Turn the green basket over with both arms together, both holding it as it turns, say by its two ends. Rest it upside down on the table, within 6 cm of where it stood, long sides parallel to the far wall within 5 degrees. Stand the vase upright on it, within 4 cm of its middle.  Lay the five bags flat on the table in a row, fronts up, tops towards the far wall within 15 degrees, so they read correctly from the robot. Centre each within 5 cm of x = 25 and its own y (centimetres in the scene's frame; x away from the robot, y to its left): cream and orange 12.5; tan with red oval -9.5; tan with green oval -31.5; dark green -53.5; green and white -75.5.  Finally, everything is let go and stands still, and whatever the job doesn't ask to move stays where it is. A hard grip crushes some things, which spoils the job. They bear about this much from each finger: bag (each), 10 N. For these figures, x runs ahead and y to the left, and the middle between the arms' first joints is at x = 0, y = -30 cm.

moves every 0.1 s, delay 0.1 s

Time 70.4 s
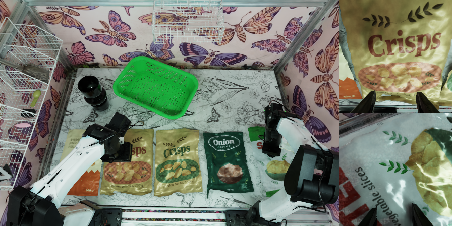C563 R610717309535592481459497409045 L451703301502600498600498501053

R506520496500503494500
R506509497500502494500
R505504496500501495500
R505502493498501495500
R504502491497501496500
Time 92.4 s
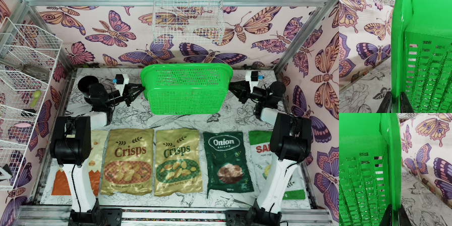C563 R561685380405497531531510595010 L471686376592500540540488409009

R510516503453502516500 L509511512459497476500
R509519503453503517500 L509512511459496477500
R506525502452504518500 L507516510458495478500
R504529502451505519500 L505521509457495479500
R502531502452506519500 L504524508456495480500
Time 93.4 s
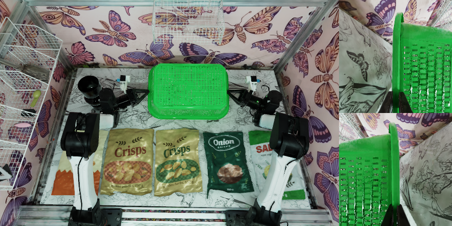C563 R566703380410497544510596526007 L474701379590503543515404475006

R497520497476499509500 L501523502476494491500
R497515496482498507500 L501518501483495494506
R496510495489497505500 L501513501489495497500
R496506495494497503500 L500511501494496499500
R496504495497497502500 L500510501496496500500
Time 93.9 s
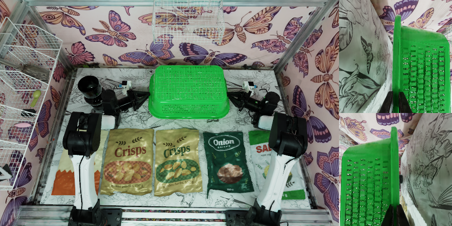C563 R566708380412500547500600501007 L475705379589505545505400501006

R496501495499497501500 L500509501498496500500
R496500495500496501500 L500509501499496500500
R496500495500496501500 L500508501499496501500
R496500495501497500500 L500508500500497501500
R496498495501497500500 L501507500
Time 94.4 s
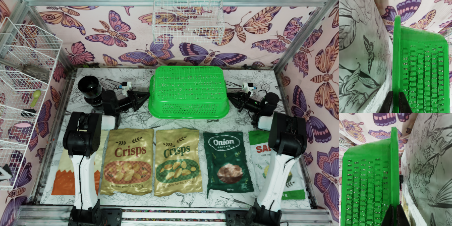C563 R566710380412500547498600497007 L475706379589506545505400504006

R496497496502497500500 L501505501
R497496496502497500500 L501503501
R497497496501497500500 L501502501
R497498496501497500500
R497499496501497500500
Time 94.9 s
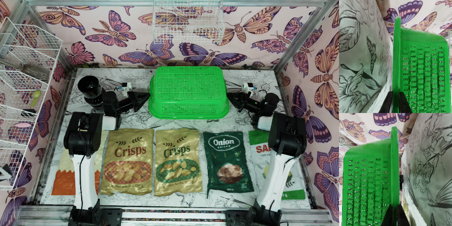C563 R566709380412499547498600498007 L475707379588506547505400504006

R497499496501497500500
R497499496500497500500
R497500497
R497500497
R497500497
R498500497
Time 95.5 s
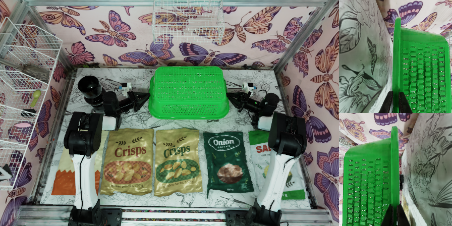C563 R566709380412499547498600499007 L475708379588506548506400503006

R498500498
R498500498
R498500499
hold
hold
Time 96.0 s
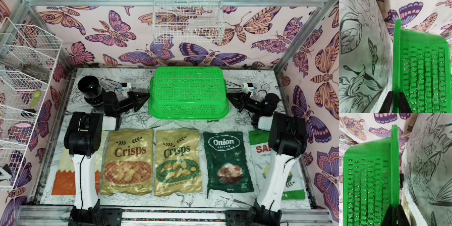C563 R566709379411499546498600499007 L475708379587507548506400503006

hold
R498500500500500500490 L501498499499501499490
L501498499
L501498499
L501498499
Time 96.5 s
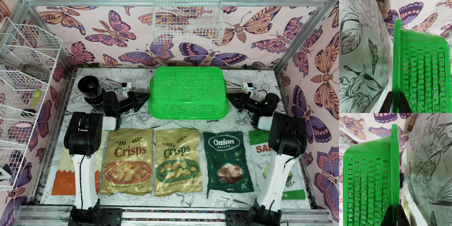C563 R566709379411499545498600499007 L475708380587507548506400503006

L501498499
L501498499499501499529
L501498499499501499529
L500498499500501499521
R502500504 L499498499
R502500504 L499498499
R502500504 L499498499
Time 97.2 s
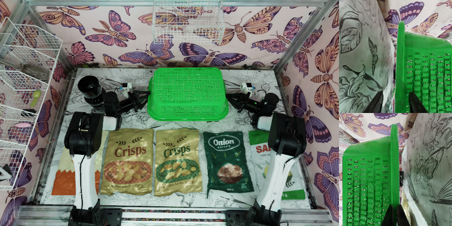C563 R565709378410499543498600499007 L475708379587507548506400504033

R502500504 L499498499
R502500504 L499498499
R502500504 L495498498
R503500504 L492498496
R503500504 L481493486
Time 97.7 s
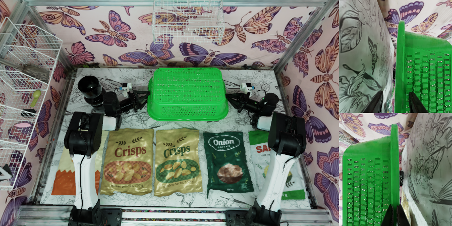C563 R564709378410499543498600499007 L475708379588506547505400504033

R504500504 L470488476
R506500504500503500494 L473478473508497507500
R508500504500504500494 L480459480519495513500
R511500506499505500494 L486456492530491521500
R509500505499504500494 L489464499536488527500
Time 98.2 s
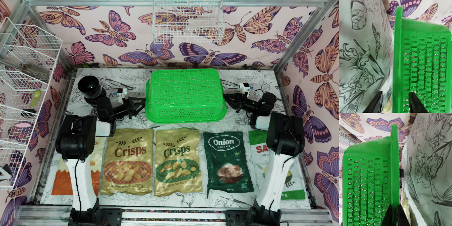C563 R562709378409499541498600499007 L470706369589508545510400499033

R505500505499504500494 L485479502535483533540
R501501506500505500494 L483486502534479536540
R487500507500503500494 L474486502528473539540
R474500506 L465483503525468540521
R461500507 L453483502518462539512
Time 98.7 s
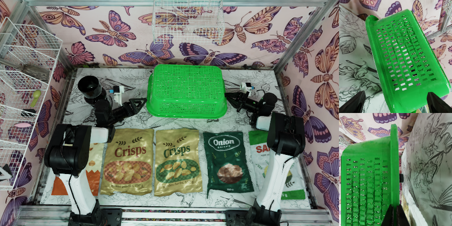C563 R563709380412499547498600498006 L469699365577517562545417466087

R450500507 L444485501513457537500
R446499508 L435488499507453534500
R446499510501500500495 L428490496503450532500
R448499511 L424490492500448530500
R447497512 L421489487498447528500
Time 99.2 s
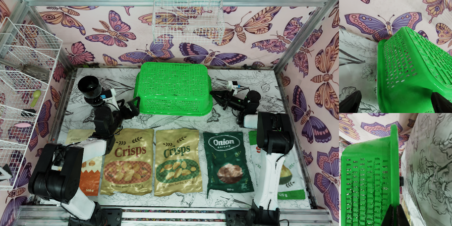C563 R545710384412500548499600497006 L455693365533527590584448485093

R452497511 L417488486496447529500
R457496510 L413486484494447530500
R469497507503499499495 L415484488492454532500
R478499506503500497495 L421478494491460532500
R488504505503500492495 L438478496492471526500
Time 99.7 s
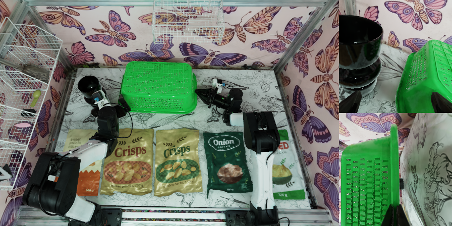C563 R529712387412502547500600495006 L433690364477531592593478531093

R494508505504500487495 L451486495492479521500
R496510505506499482495 L464498492492485514500
R496507504507498478494 L474503492493489510500
R497511502505497475495 L479501493495491506500
R497515500503498473495 L481498494497491505500
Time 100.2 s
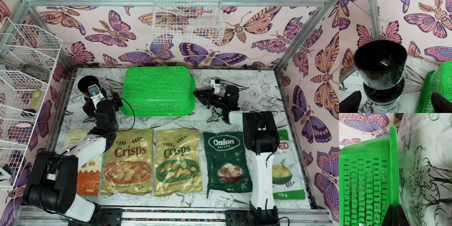C563 R528718388413515548516599497006 L424686365459528586590496544093

R497518497501498475494 L482497494497492504500
R498528494498500477494 L482496494498492504500
R499532493498500481494 L485497495498493503500
R498529493498500485494 L490497496499495502500
R498524494498500488493 L495496498
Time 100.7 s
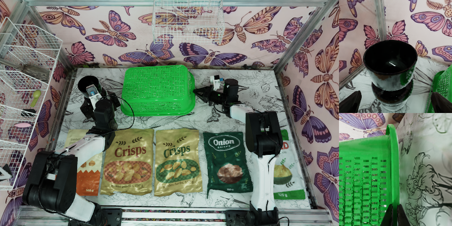C563 R528717389416528547532595500008 L420686364453529583587500549093

R497521494498500489493 L498497499
R497520494498500490493 L499497499
R497520494498500490493 L500497500
R497518495499500491493 L501497500
R498514495499500493492 L501497500
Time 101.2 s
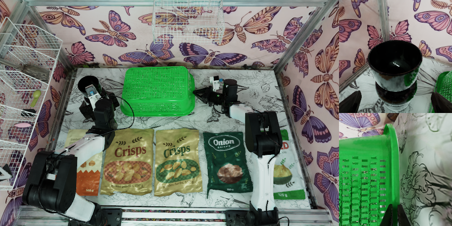C563 R528719389418532547536593499009 L419686364451529582586502551093

R499510496499500495492 L501497500
R500507496498499497492 L501497500
R500504497 L501497500
R500502498 L501497500
hold
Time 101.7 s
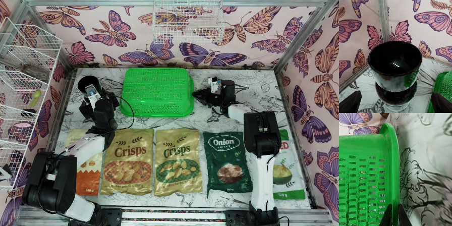C563 R528722388420538547542591499010 L419686364451529582586501551093

hold
hold
hold
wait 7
R500499499500500502514 L499501502
R500499499500500501512 L497502504
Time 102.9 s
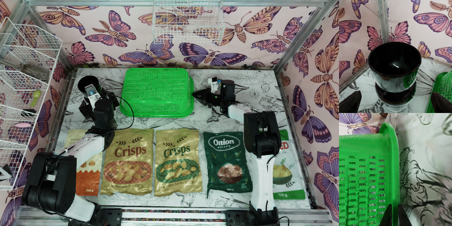C563 R528723388420538546542591498010 L419686364451529582586501551093

R500498500500500502510 L493503509
R500496501 L489505514
R504496501 L487507519
R507496501 L487512522
R519489495 L488515522
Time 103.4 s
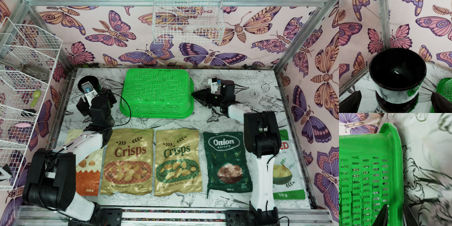C563 R528723387420539546543590497021 L415685367451528582586499552093

R529481489 L489514522
R532470474492504498500 L490513522
R529457465485508495500 L490512522
R521451453478512488500 L492512518
R517449447476514483500 L494511514
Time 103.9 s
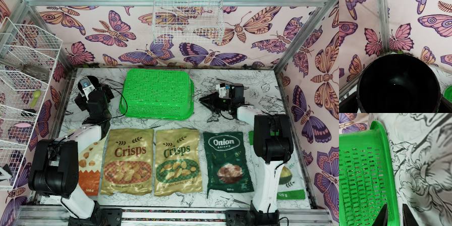C563 R538720376424549543546587481021 L411687375451528582586499551093

R518462436473516477500 L497510509
R522479426469517473500 L498509506
R527493418468516468500 L499509505499500501495
R532498414469515465500 L498510504499500501495
R535497412472512462500 L498510504499500501490
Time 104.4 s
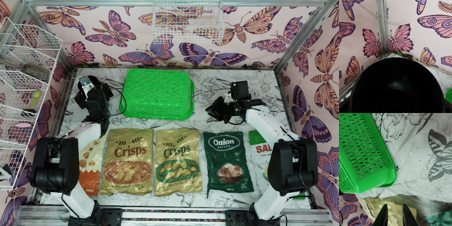C563 R542704350449581530564559450021 L410688377452528583586499551090

R537494412475509461500 L498510503499499501490
R535492423480505465500 L498510502498499501490
R534492433483503468500 L498509501498499501495
R528494455489503476500 L498509500497500500495
R521495472494504483500 L499509499497500500495
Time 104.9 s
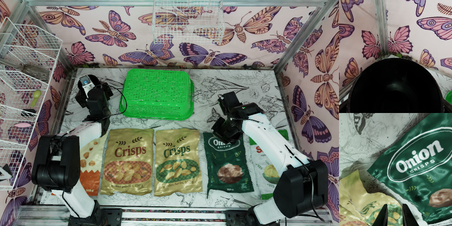C563 R550701319488599502578511439021 L410688378451526583586499551088

R515496488499505490500 L499504498496500500505
R509495497502505495500 L499499498496500500500
R505495502504504497500 L499485498497500500500
R503494504504504499500 L499472497497500500500
R502495505505504499500 L499457496
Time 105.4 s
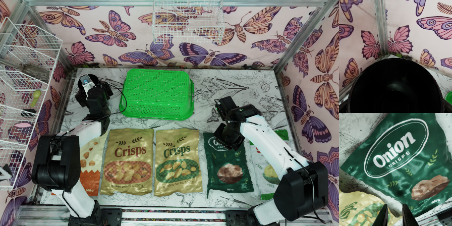C563 R554701313498600496579499438021 L410687379451528583586500551088

R501495505505504500500 L499444494
R501496505504503500500 L499430494
R500497506503502500500 L499417495507499500500
R499499505 L499405497512499500500
R499500504 L499393499516499500500
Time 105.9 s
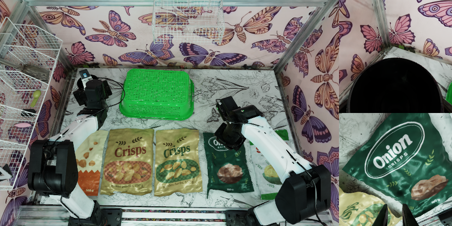C563 R555700313499600498577499436021 L410686377452542577587509549088

R499500504 L499393500520499500500
R499500503 L499398500522499500500
R499500502 L498412498522499500500
L498423497520498500500
L498427497520498500500
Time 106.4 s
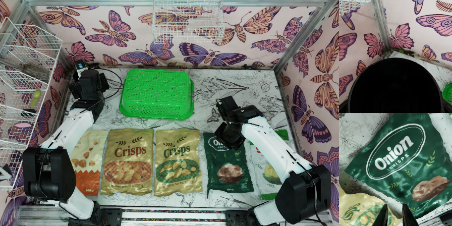C563 R555700313499600499577500436021 L410675378452544576587510548088

L499425499522498500500
L499421501524498500500
L499420501525498500500
L499423501524498500500
L499432499522498500500
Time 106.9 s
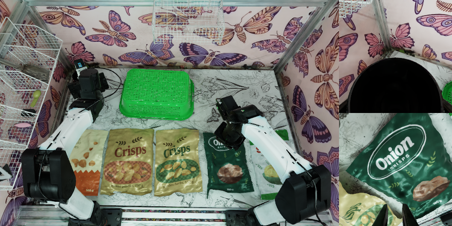C563 R555699314499600500577501436021 L410672377452543577587510549088

L498448500517498500500
L499469501512499500500
L500489502506500500500
L501502503
L501507502
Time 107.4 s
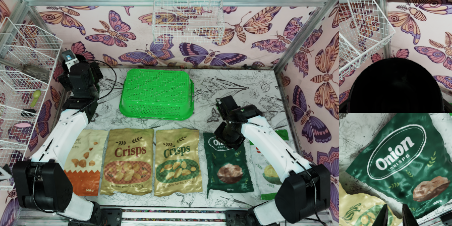C563 R555700314499600500577500436021 L409655377450529582586500552088

L501508501
L502509501
L502509501
L502509501
L501509501
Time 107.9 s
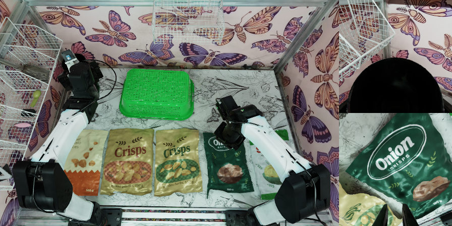C563 R555700314499600500577500436021 L409655378450528582586500552088

L501507501
L501505502
L501504502
L501503501
L500503501
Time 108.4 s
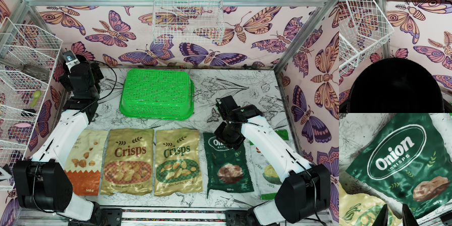C563 R555700314499600500577500436021 L410656378451529583586500551088

L500503501
L500503501
L504502501
L508502502499502500500
L522500504499507500500
L537498507499513499500
L556496510500520498500
L567494511501524496500
L572492510501526496500
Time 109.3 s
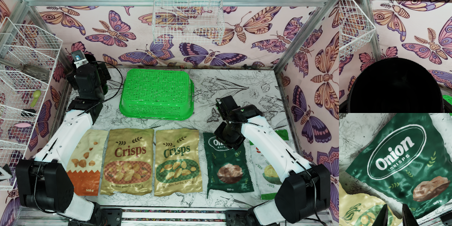C563 R555700314499600500577500436021 L420656379462530588592500540088

L572489510502526496500
L572487510502527497500
L571486510502527498500
L572486512502527498500
L574486512502528498500
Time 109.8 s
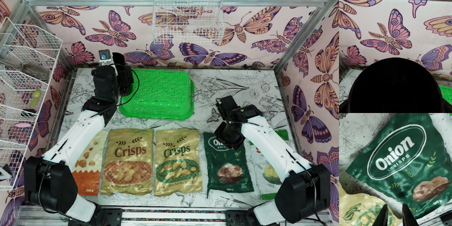C563 R555700314499600500577500436021 L448657382494532595600496508088

L574491512502528500500
L574496512502528502500
L567499512502525503500
L560499513503523503500
L543493510504517501500
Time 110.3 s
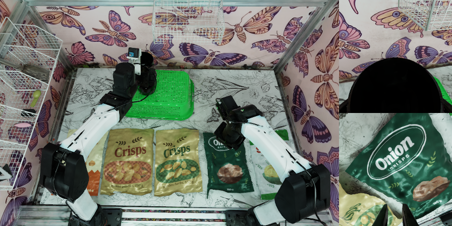C563 R555700314499600499577500436021 L474661386524534591597497475088

L528486507506512500500
L517486503504508499500
L512485503504505499500
L510485502504504498500
L509485502504503498500
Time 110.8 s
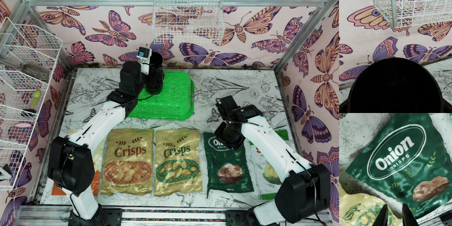C563 R555700314499600499577500436021 L481663388532533589594500466088

L508485502503503498500
L508485502504503498500
L507485501503503498500
L505487500503502498500
L503489500
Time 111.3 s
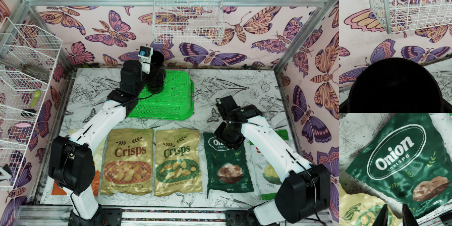C563 R555700314499600499577500436021 L483661388535532588593499464088

L500494500
L499496500
L498496500
L499497500
L499500500
L499503500
L498507500
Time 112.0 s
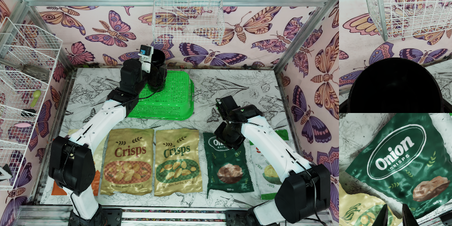C563 R555700314499600499577500436021 L484660388536530588593499463088

L498511500
L498515499
L498521499
L498526498497499501500
L498528498496499502500
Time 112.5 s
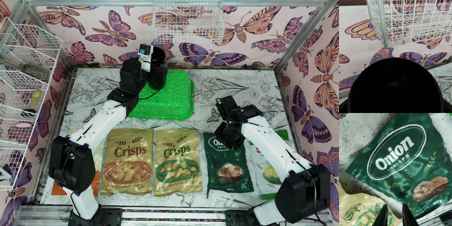C563 R555700314499600499577500436021 L484658389536526589593499463088

L498529498496499502500
L498527499496499501500
L498528499497499501500
L498529499496499501500
L498530499496499502500
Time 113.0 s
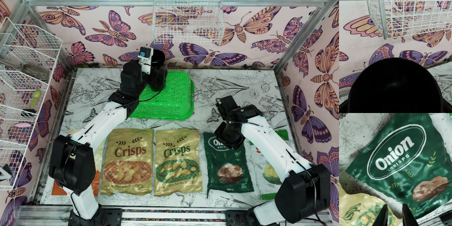C563 R555700314499600499577500436021 L484661388536526589593499463088

L498531499496499502500
L498530499496499502500
L498527498496499501500
L498525498496499502500
L498525498495499502500
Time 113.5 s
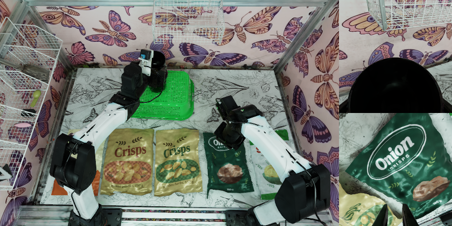C563 R555700314499600499577500436021 L484663388536526590593499463088

L498525498495499502500
L498525498495499502500
L498525498495500502500
L498525498494500502500
L500500500500500500500
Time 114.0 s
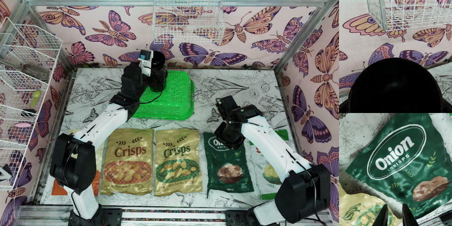C563 R555700314499600499577500436021 L484663388537524590593499463088

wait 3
L500504500497500501500
L500507500495500502500
L500510500493500503500
L500512500493500503500
L500515500493500503500
L500518499494500502500
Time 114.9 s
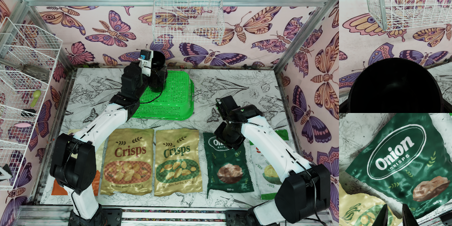C563 R555700314499600499577500436021 L484663389537524590593499463088

L500521499494500502500
L500523499494500502500
L500526499494500502500
L500526499494500502500
L500526499494500502500
L500526499493500503500
L500525499493500503500
